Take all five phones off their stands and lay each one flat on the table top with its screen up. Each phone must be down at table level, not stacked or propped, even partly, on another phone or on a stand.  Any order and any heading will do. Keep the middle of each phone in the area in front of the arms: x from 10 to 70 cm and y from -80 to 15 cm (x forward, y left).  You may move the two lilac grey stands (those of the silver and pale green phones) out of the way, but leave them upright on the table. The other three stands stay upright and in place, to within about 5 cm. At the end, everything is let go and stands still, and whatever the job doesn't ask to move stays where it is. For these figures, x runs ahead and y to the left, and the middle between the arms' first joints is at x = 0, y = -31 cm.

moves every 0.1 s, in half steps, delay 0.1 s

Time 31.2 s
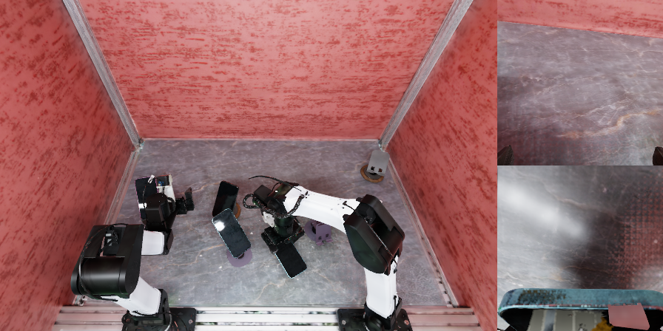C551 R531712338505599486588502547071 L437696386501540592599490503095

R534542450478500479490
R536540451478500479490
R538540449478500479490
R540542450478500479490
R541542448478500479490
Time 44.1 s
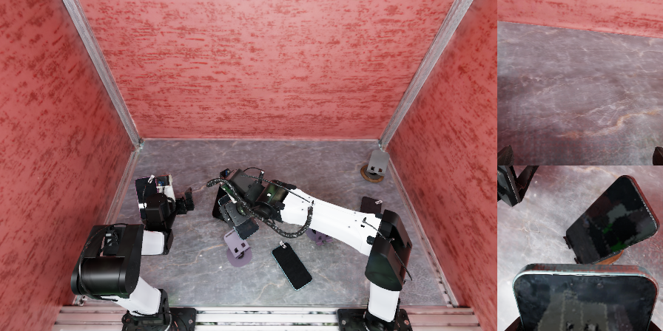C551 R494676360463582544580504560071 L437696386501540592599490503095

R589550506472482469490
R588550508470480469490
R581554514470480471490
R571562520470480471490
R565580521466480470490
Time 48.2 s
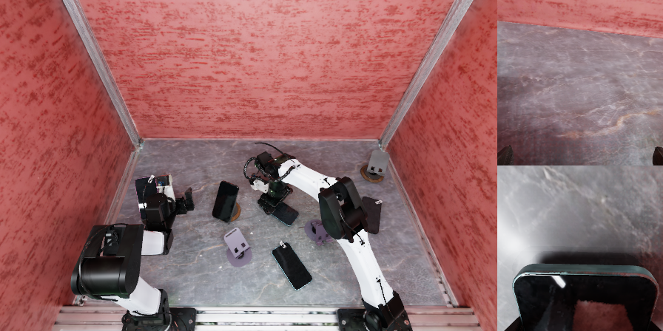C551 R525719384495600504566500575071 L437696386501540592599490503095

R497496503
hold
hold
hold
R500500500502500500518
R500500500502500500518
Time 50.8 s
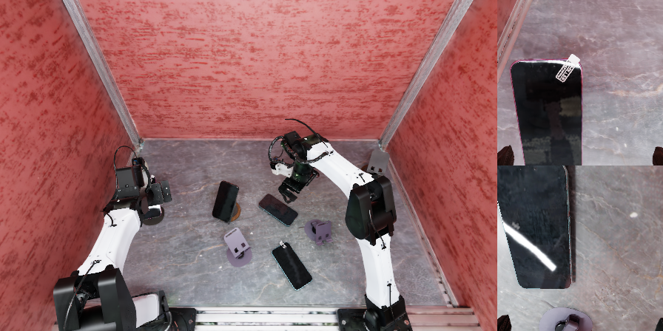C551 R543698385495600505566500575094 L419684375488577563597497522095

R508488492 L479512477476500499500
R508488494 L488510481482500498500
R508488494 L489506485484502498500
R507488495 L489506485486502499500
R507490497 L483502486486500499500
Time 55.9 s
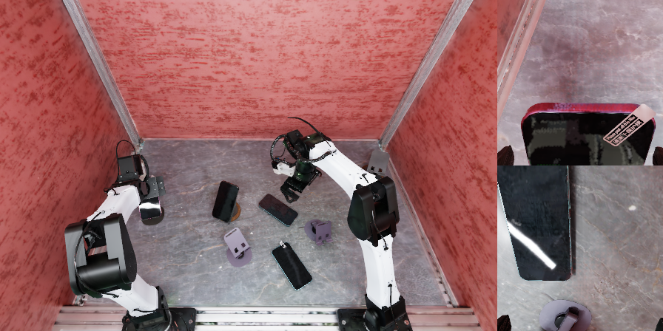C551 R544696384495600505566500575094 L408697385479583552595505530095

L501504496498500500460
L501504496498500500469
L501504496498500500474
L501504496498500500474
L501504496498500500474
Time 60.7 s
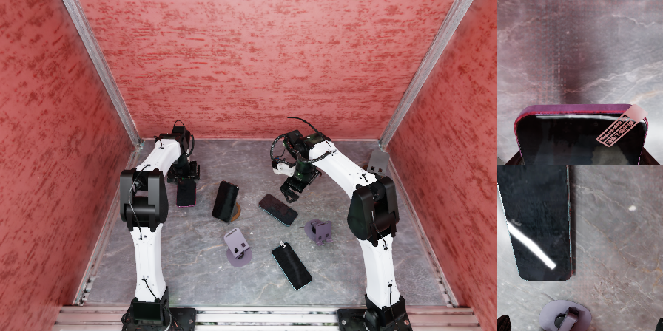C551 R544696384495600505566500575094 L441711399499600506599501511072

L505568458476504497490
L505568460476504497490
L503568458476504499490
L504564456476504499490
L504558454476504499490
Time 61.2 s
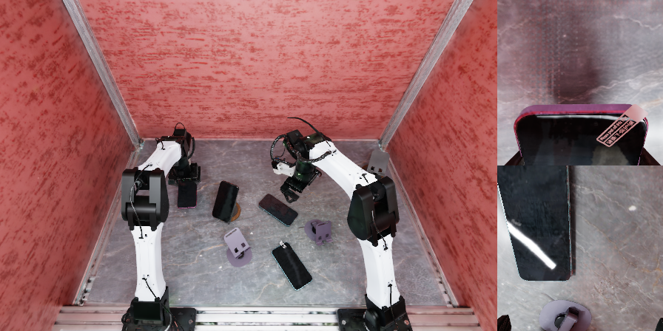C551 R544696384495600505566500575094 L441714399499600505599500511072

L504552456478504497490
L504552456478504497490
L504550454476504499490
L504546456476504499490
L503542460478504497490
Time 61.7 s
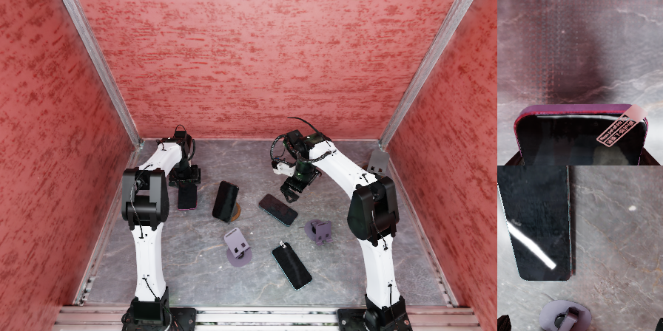C551 R544696384495600505566500575094 L441717398499600503599501511072

L504530466482502498490
L501514478490502500490
L500502490
L501498496
hold
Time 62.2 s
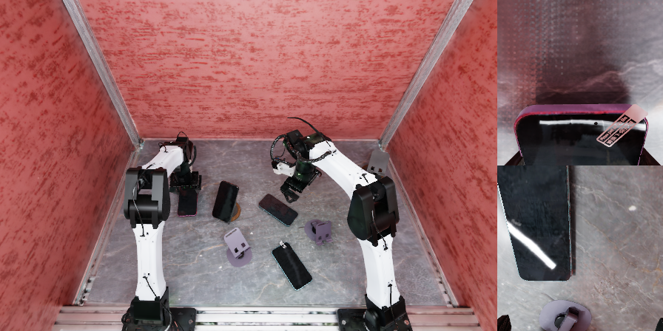C551 R544696384495600505566500575094 L442721393500600495600501509072

L499494504
L499494504
L499494504
L499494504
L499494504
L500494502
L500494502
L500494502
L500494502500498498518
L500494502500498498518
L500494502502498500515
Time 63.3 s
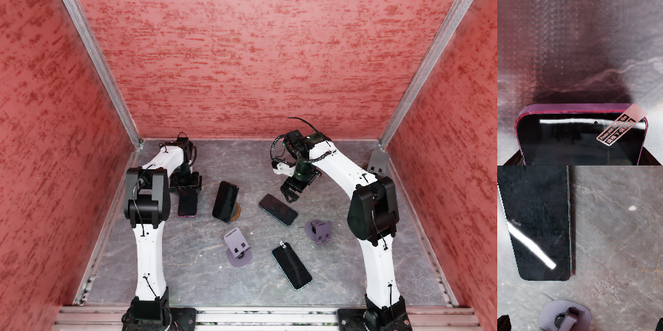C551 R544696384495600505566500575094 L442721392500600495600501509088

L499494504
L499494504
L499494504
L500472502
L500448502
L502410498511506498505
L506384493519512496505
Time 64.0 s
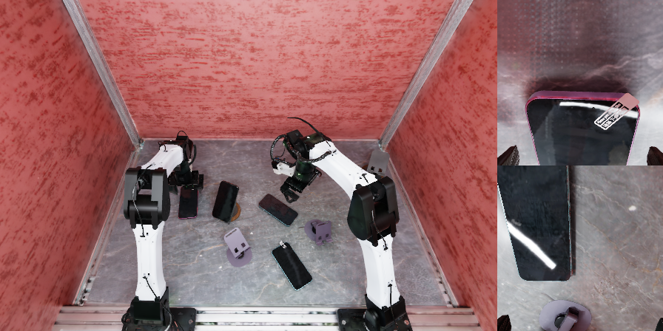C551 R544696384495600505566500575094 L442716393500600496600500509090

L516382477528520494505
L523396460530528493500
L534428448532532493500
L545448455536534494500
L556464463539536492500
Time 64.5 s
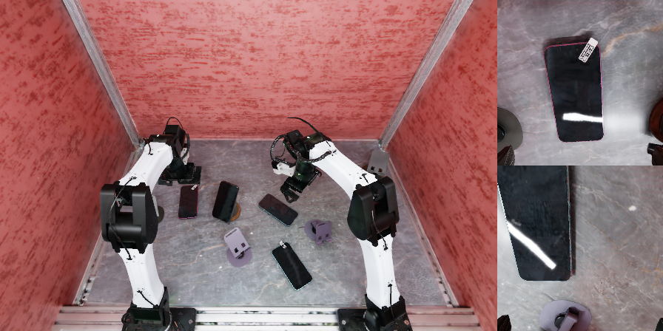C551 R544696384495600505566500575094 L446693383504599515600496496094

L562466471543536493500
L568472479545534492500
L572478480547534492500
L553486500536524494500
L557488503536522494500
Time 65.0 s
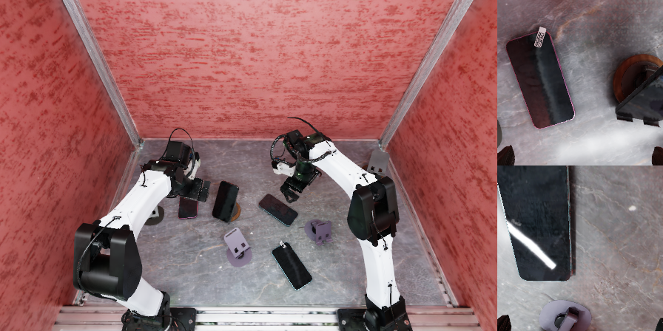C551 R544696384495600505566500575094 L458687372513593535597495475094

L560492506536522494500
L556498498532520493500
L555490502530518495500
L547488511530514495500
L543492510526512496500
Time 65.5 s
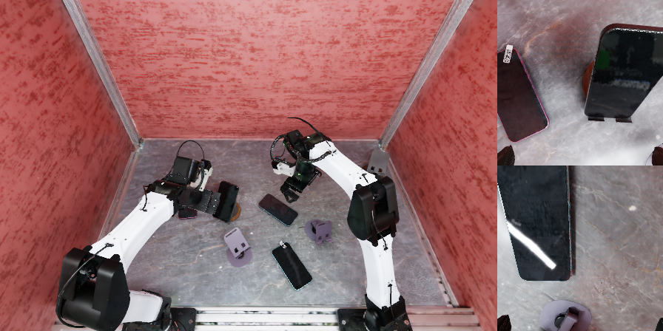C551 R544696384495600505566500575094 L467686368521587546593497464094

L537496510523508497500
L527494516519504496500
L523496517517502498500
L521496517515502497500
L521496515515502497500
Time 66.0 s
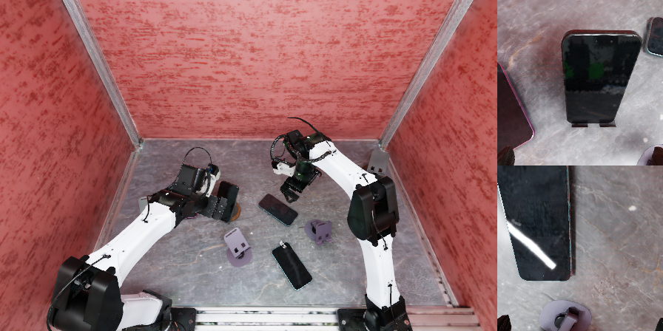C551 R544696384495600505566500575094 L473686366525583550591498458094

L520498513515502497500
L520496513515500495500
L517496514513500497500
L514496520511498496500
L509496523511498496500
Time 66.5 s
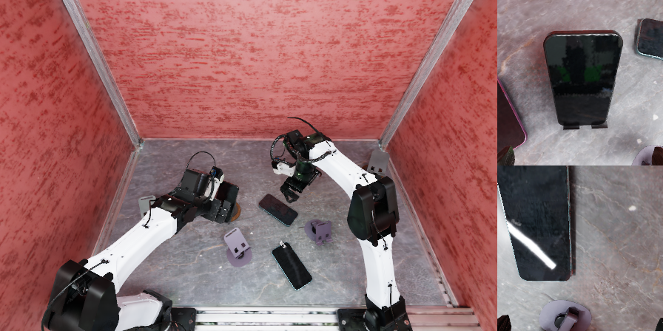C551 R544696384495600505566500575094 L476686365526582552590499456094

L507498522511498496500
L506498520509498498500
L506498520509498498500
L506498518507498497500
L505500513
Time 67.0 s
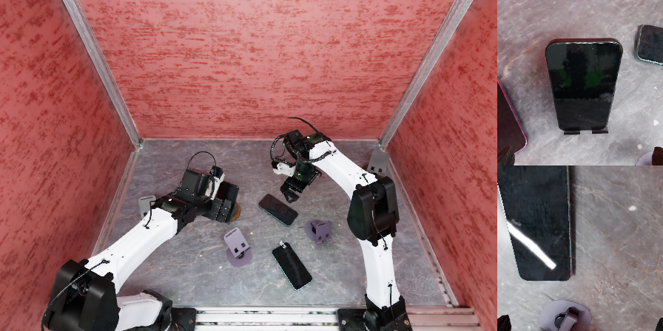C551 R544696384495600505566500575094 L476685366526579555590500457094

L502504509
L501506504
L500506500
L500504498
hold
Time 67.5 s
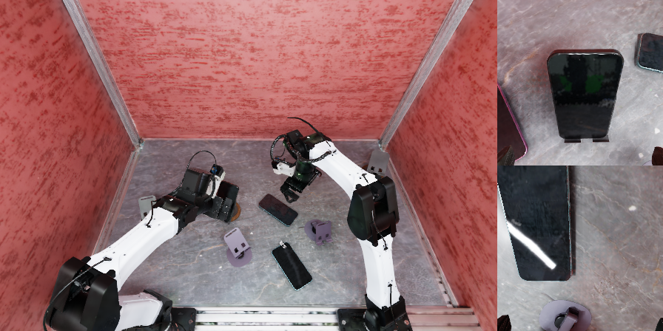C551 R544696384495600505566500575094 L477685368527579556590500457094

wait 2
L507514514504498501500
L516526528508496500500
L523538542513494499500
L524532549515494497500
L521518550517494496500
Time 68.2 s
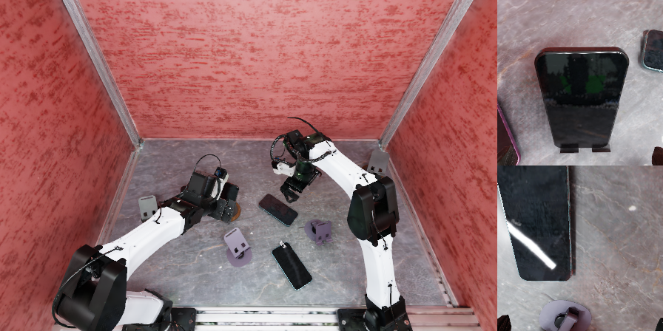C551 R544696384495600505566500575094 L479693371525579556591501458094

L515498542515494495500
L512496536513496495500
L511498531509498496500
L510504529507498497500
L508504527
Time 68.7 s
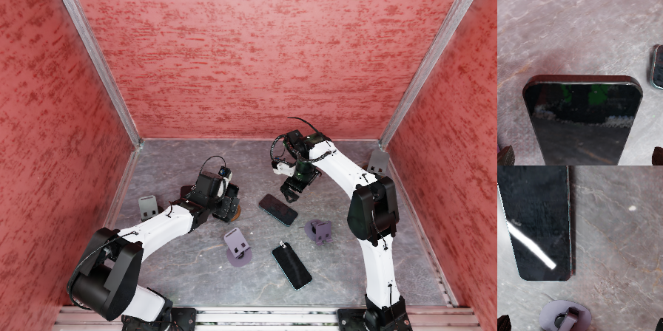C551 R544696384495600505566500575094 L481697377524576560592502460094

L509496525507498497500
L509492525507500497500
L508490527507500497500
L510492527507500497500
L509488525507500497500
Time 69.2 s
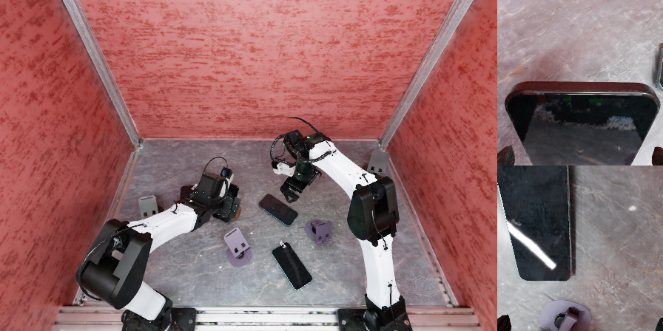C551 R544696384495600505566500575094 L482700378524577560592502460094

L509480523509500498500
L507474522509500498500
L506474520509500498500
L506476518507500497500
L504476517507500497500
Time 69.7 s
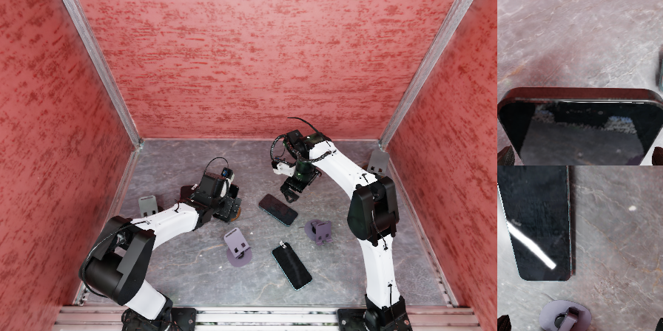C551 R544696384495600505566500575094 L482700379524576560592502460094

L505480515507500497500
L502488509
L502496502
hold
hold
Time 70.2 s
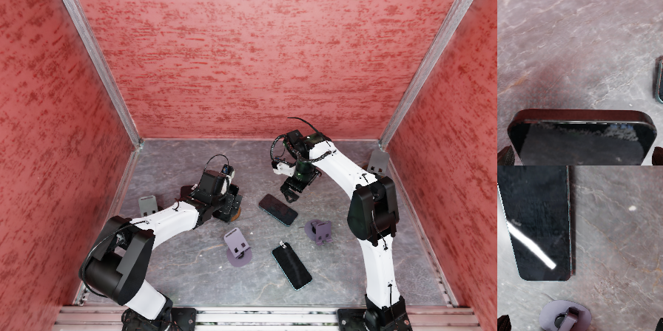C551 R544696384495600505566500575094 L483698381525574562592502460094

L500500500500500500460
L500500500500500500460
L500500500500500500469
L500500500500500500474
L500500500500500500474
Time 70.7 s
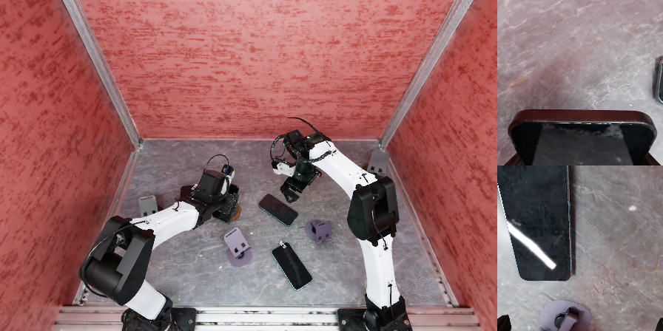C551 R544696384495600505566500575094 L483698381525574562592502460072

L500500500500500500474
L501486504
L505472507
L505456507
L503444505
L498444491
L492444480
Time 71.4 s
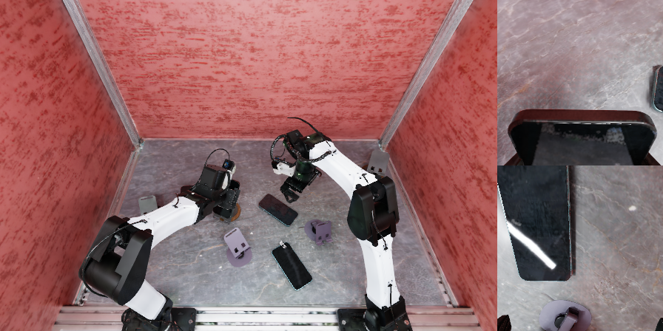C551 R544696384495600505566500575094 L484693383525575562592502460072

L492452480
L495460487
L497472493
L499478496
L500474498
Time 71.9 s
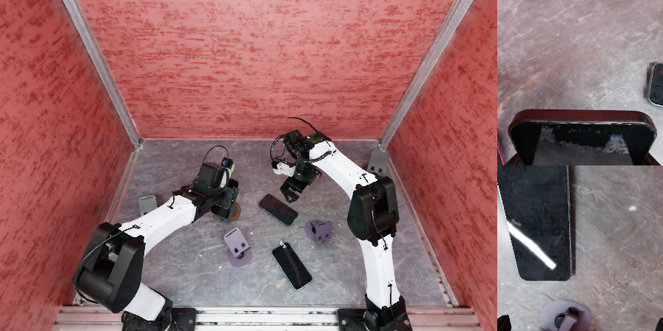C551 R544696384495600505566500575094 L483690380524576561592503461072

L500474500
L502478502
L502488502
hold
hold
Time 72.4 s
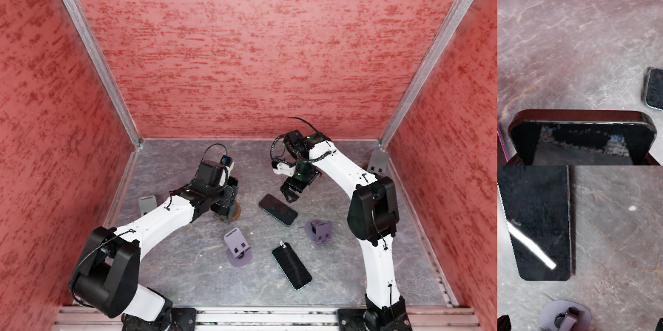C551 R544696384495600505566500575094 L483686381525574563592503461072

hold
L485508484491500504490
L468514470482500506490
L447520453471500512490
L435524442462500514490
L449522454468502513490
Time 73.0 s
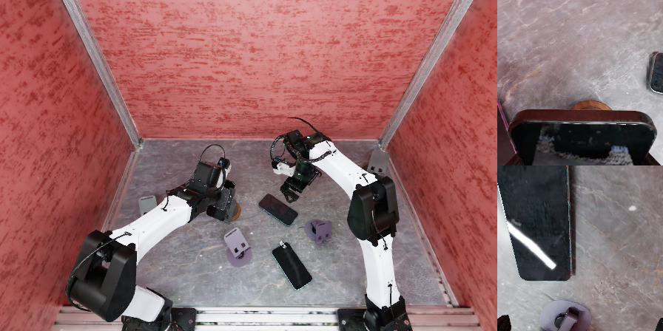C551 R544696384495600505566500575094 L477688376520580556593503462072

L451532446462504514490
L451542437455506516490
L441546433449504517490
L438552429442504520490
L439562425438504521490
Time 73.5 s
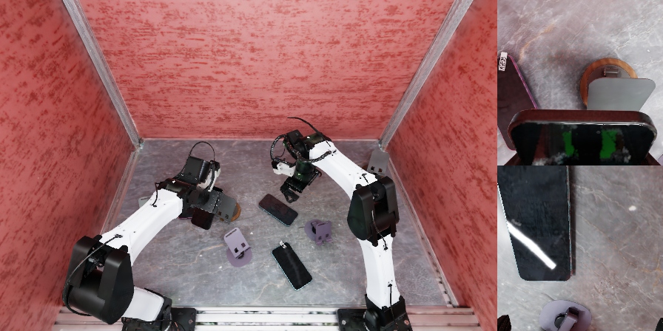C551 R544696384495600505566500575094 L467690368513591539593503462072

L439572418433504522490
L436574412432504521490
L435572407432504521490
L435574407434502520490
L433574405436502520490
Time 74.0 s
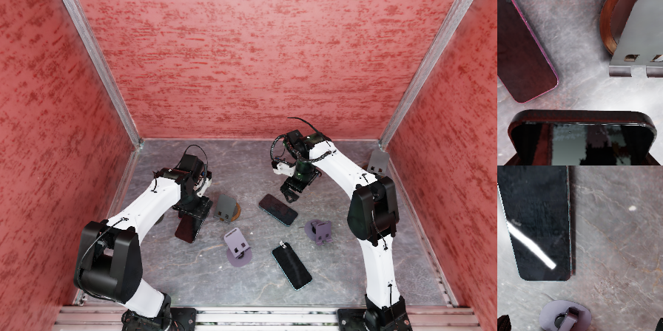C551 R544696384495600505566500575094 L456699358502599510592502462072

L445562416445502516490
L452564421456502513490
L458566425463504508490
L462572424466502507490
L468562433470502505490
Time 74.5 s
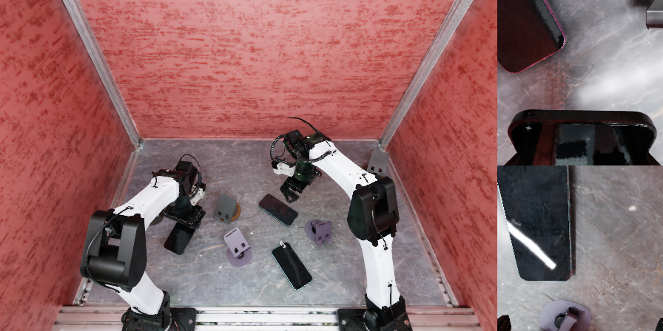C551 R544696384495600505566500575094 L448707351496600495592502461072

L478558444474502504490
L482556451477502503490
L485556449474500504490
L485552449474500504490
L485546449475500502490
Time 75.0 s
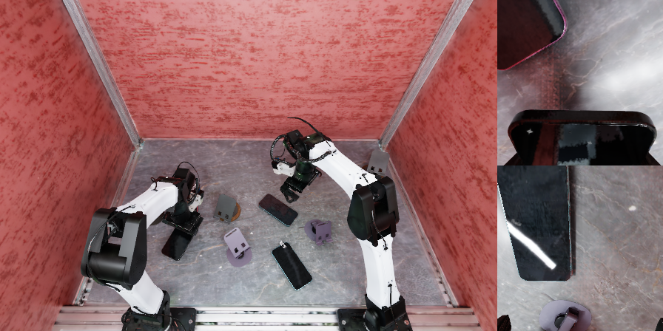C551 R544696384495600505566500575094 L447713350496600495592502461072

L487544448475500502490
L485546447475500502490
L488548446475500502490
L488546444474500504490
L488540446475500502490
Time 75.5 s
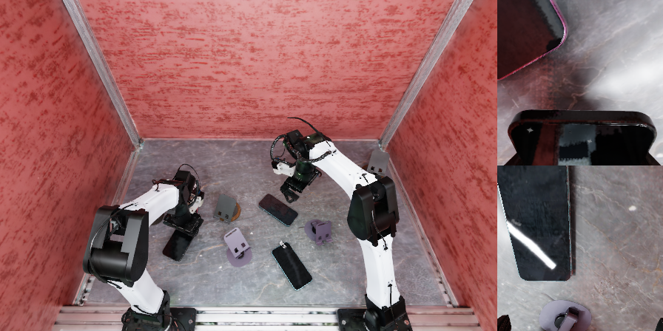C551 R544696384495600505566500575094 L447716350496600495592502460072

L488534446475500502490
L488532444473500502490
L487532442472500504490
L487530442472500504490
L489524448475500502490
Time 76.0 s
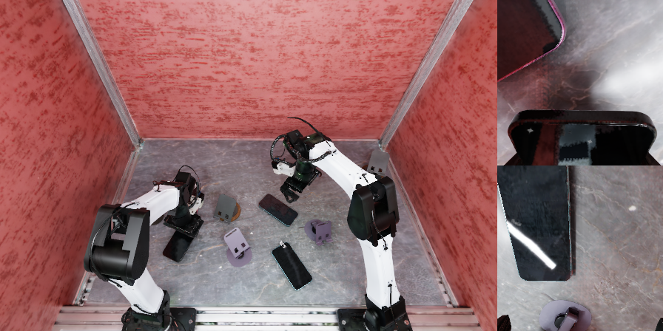C551 R544696384495600505566500575094 L446718348495600492592501460072

L492512463483500502490
L497504479490500500490
L499502487
L499500494
hold
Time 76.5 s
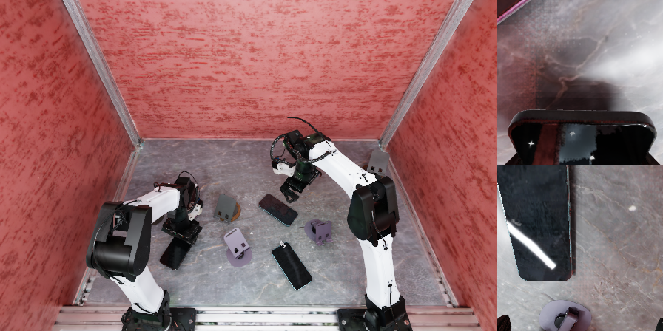C551 R544696384495600505566500575094 L445720344494599485592500460072

hold
hold
hold
hold
L500500500500500500518
L500500500500500500518
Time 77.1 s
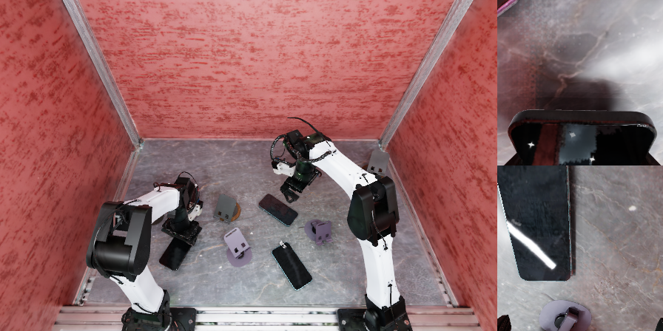C551 R544696384495600505566500575094 L445720343494599485592499460073

L502500500500500500515
hold
hold
hold
L502482502
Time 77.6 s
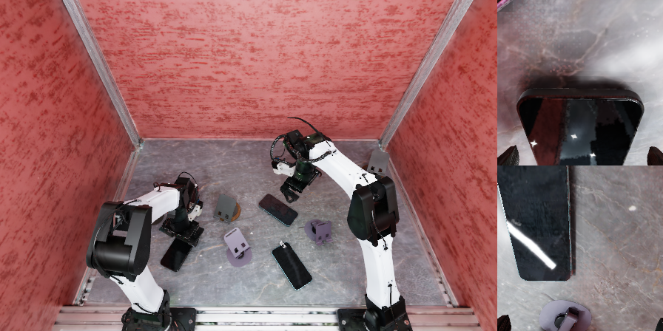C551 R544696384495600505566500575094 L445720343494599484592499460088

L502462502
L501432504
L502404511
L502394509506500499506
L500398498504500501506
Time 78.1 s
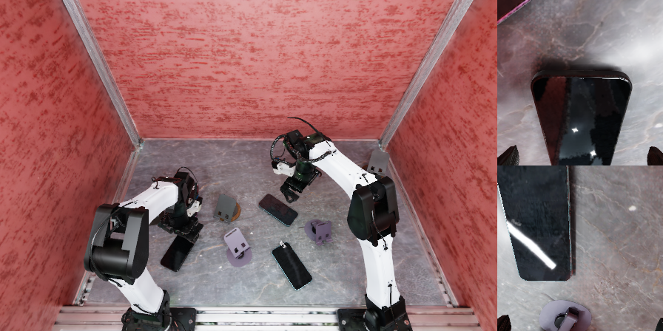C551 R544696384495600505566500575094 L445709345494599485592499460091

L498418489
L499432487
L500452490
L501468494
L500478498
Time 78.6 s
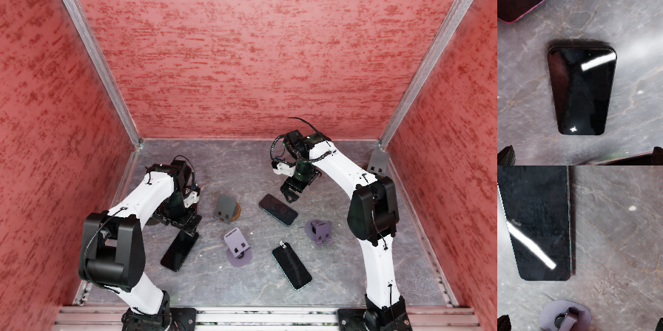C551 R544696384495600505566500575094 L445700343494598482592499460094

L502480502
L503480505506500499500
L503480507508500500500
L503482507506500499500
L501488504
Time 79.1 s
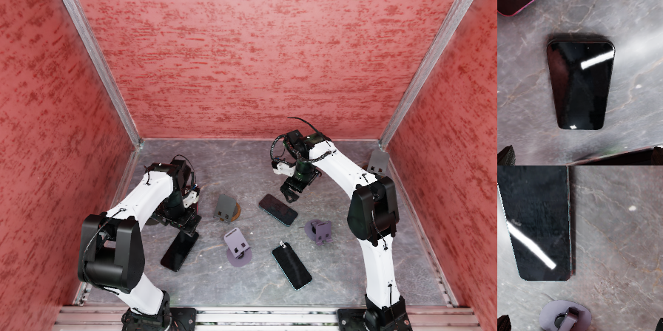C551 R544696384495600505566500575094 L445698343494598484592499460094

L502496502
hold
hold
hold
hold
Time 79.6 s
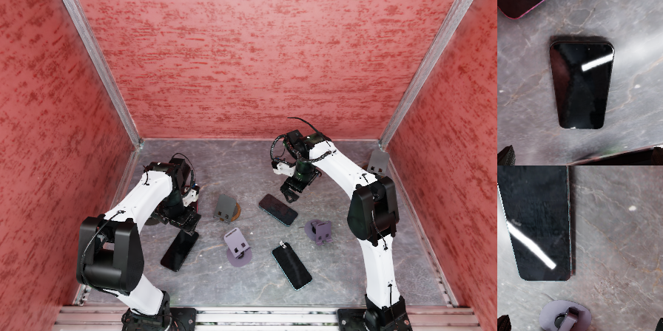C551 R544696384495600505566500575094 L445697344494599484592499460094

hold
hold
hold
hold
hold
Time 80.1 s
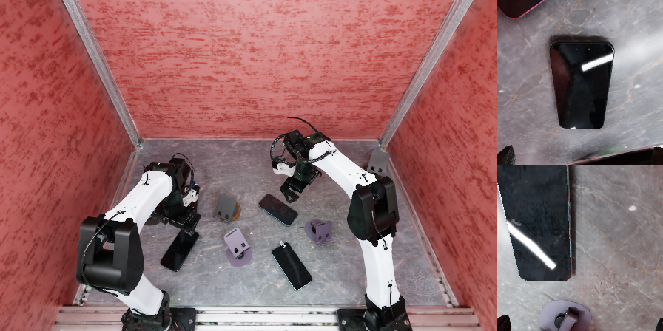C551 R544696384495600505566500575094 L445697344494599484592499460094

hold
hold
hold
hold
hold
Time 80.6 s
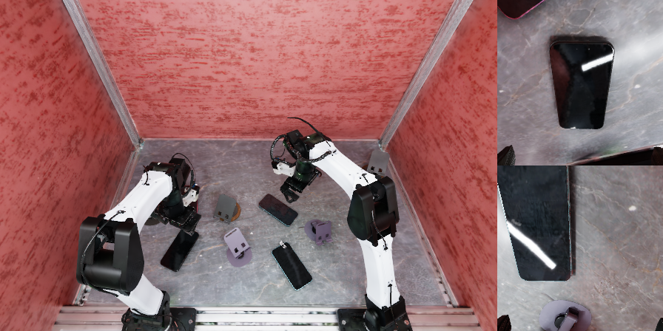C551 R544696384495600505566500575094 L445697344494599484592499460094

done
